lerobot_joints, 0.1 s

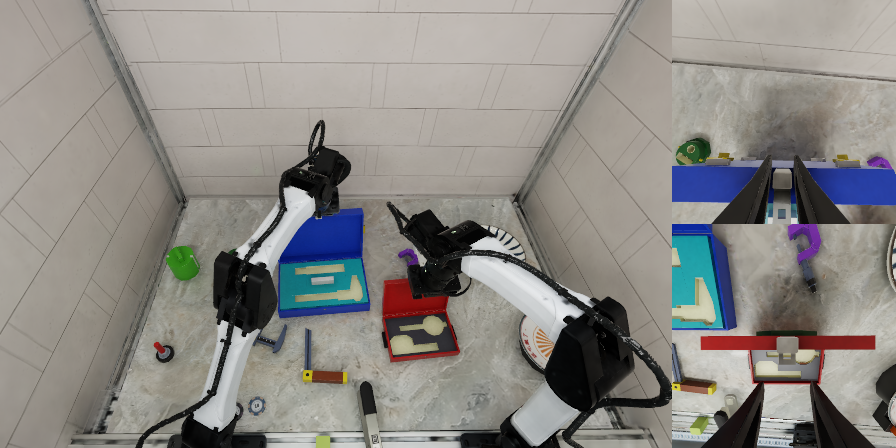R joints 30 96 82 -67 4 24, 301 -150 149, 17 2 -99, 10 -100 0, 46. L joints -24 134 137 -61 -17 -25, 538 104 189, 59 5 -81, 9 -100 0, 22. Camera -122 66 886, 65 -1 -76, -1 -100 1
{"right_j1.pos": 29.7, "right_j2.pos": 95.9, "right_j3.pos": 82.3, "right_j4.pos": -67.0, "right_j5.pos": 4.1, "right_j6.pos": 23.8, "right_grip.pos": 51, "left_j1.pos": -24.0, "left_j2.pos": 134.3, "left_j3.pos": 137.4, "left_j4.pos": -60.7, "left_j5.pos": -17.5, "left_j6.pos": -25.2, "left_grip.pos": 25}

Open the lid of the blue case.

{"right_j1.pos": 34.7, "right_j2.pos": 97.7, "right_j3.pos": 90.2, "right_j4.pos": -70.1, "right_j5.pos": 8.2, "right_j6.pos": 29.7, "right_grip.pos": 95, "left_j1.pos": -24.3, "left_j2.pos": 134.0, "left_j3.pos": 138.7, "left_j4.pos": -62.5, "left_j5.pos": -17.5, "left_j6.pos": -25.5, "left_grip.pos": 55}
